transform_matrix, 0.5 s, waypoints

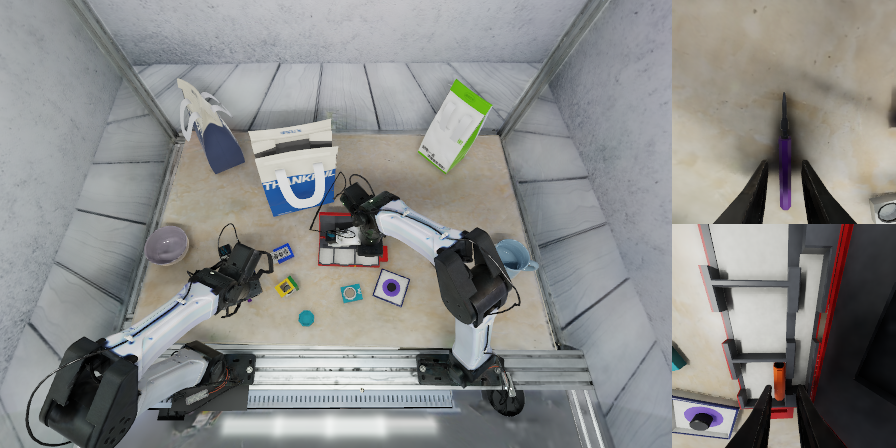R 313 -87 30, 3 1 -100, 100 -2 3, 25. L 200 250 14, 24 10 -97, 41 -91 1, 32. Camera 0 0 850, 43 0 -90, 0 -100 0
right matrix: 0.023 0.999 0.028 0.313 1.000 -0.023 0.008 -0.087 0.009 0.027 -1.000 0.030; gripper: 0.025
left matrix: 0.881 0.407 0.241 0.200 0.396 -0.913 0.097 0.250 0.259 0.010 -0.966 0.014; gripper: 0.032

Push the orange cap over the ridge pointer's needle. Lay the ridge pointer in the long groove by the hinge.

right matrix: 0.032 1.000 0.002 0.308 0.999 -0.031 -0.009 -0.091 -0.009 0.002 -1.000 0.018
left matrix: 0.882 0.405 0.240 0.200 0.394 -0.914 0.097 0.250 0.258 0.009 -0.966 0.014; gripper: 0.031
